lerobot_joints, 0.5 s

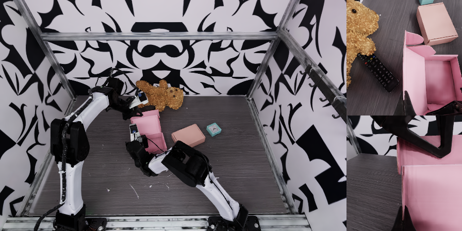R joints 57 136 76 46 39 11, 408 129 83, 94 29 -19, 29 -96 -3, 1. L joints -13 126 114 -55 36 57, 475 97 150, 16 -63 -76, -97 -24 0, 1. Camera -120 -52 878, 63 -2 -78, -1 -100 1
{"right_j1.pos": 57.1, "right_j2.pos": 136.1, "right_j3.pos": 76.3, "right_j4.pos": 46.2, "right_j5.pos": 38.6, "right_j6.pos": 10.8, "right_grip.pos": 1, "left_j1.pos": -13.1, "left_j2.pos": 126.2, "left_j3.pos": 113.7, "left_j4.pos": -54.6, "left_j5.pos": 35.6, "left_j6.pos": 56.6, "left_grip.pos": 1}

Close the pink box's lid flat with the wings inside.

{"right_j1.pos": 57.5, "right_j2.pos": 136.7, "right_j3.pos": 76.5, "right_j4.pos": 46.6, "right_j5.pos": 40.3, "right_j6.pos": 10.0, "right_grip.pos": 21, "left_j1.pos": -13.1, "left_j2.pos": 126.2, "left_j3.pos": 113.7, "left_j4.pos": -54.9, "left_j5.pos": 35.6, "left_j6.pos": 56.6, "left_grip.pos": 0}
